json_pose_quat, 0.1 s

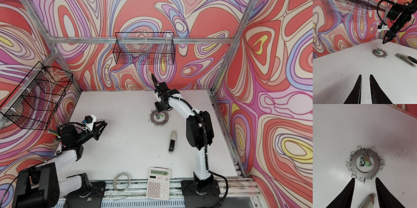R 451 -109 126, 36 17 -92, 40 -92 -1, 44. L 315 234 164, 75 -64 -17, -65 -76 3, 17. Camera -121 -65 873, 63 -1 -77, -2 -100 0
{"right": {"position": [0.451, -0.109, 0.126], "rotation": [0.045, -0.958, -0.201, -0.198], "gripper": 0.044}, "left": {"position": [0.315, 0.234, 0.164], "rotation": [0.232, 0.720, -0.257, 0.602], "gripper": 0.017}}

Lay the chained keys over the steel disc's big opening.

{"right": {"position": [0.450, -0.109, 0.142], "rotation": [0.048, -0.956, -0.200, -0.208], "gripper": 0.045}, "left": {"position": [0.315, 0.234, 0.165]}}
